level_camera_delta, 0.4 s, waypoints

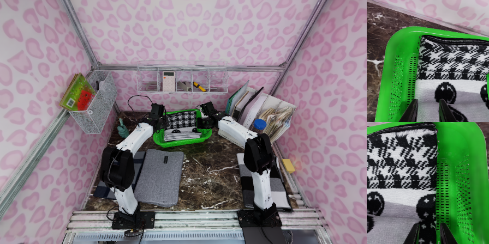R 102 756 621, -28 81 51, 96 22 18, 25. L -129 711 599, 8 74 67, 95 -25 17, 26. Camera 882, 0 76 65, 100 1 0

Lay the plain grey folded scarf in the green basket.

R517446372512501507501 L526486354497500500501
